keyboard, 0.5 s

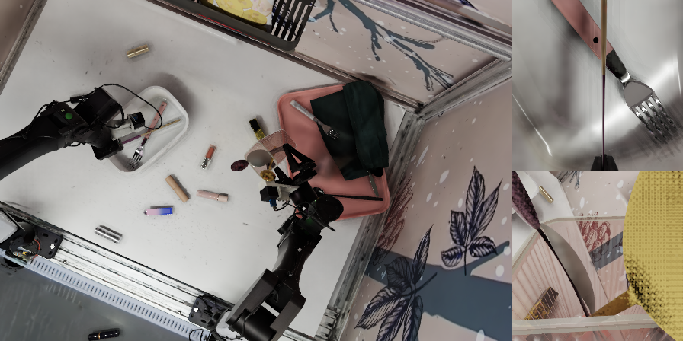R 57 965 122, -50 9 86, 56 -73 41, 67. L -380 1067 167, 12 99 -8, 43 -12 -89, 1. Camera 1115, 0 100 9, 100 0 0

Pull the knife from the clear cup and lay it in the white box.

R> a27 f2 w10 k5 q1 j1 x41 L> a2 r6 s2 z21
